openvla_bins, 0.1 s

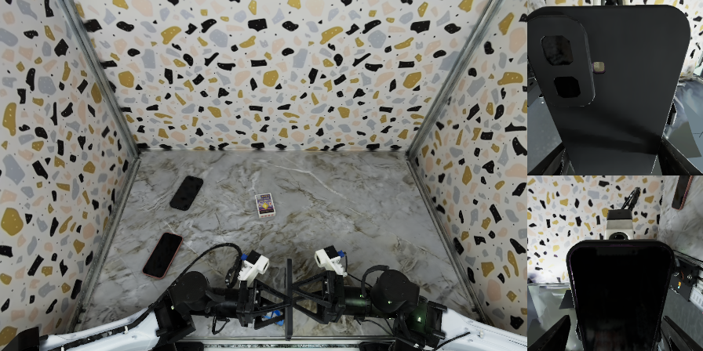R 70 251 613, -100 -6 8, 2 66 75, 82. L 41 272 602, 99 4 -10, -5 -65 -76, 74. Camera 889, 1 -65 -76

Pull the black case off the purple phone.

126 128 128 128 127 127 227 128 128 128 128 128 128 150
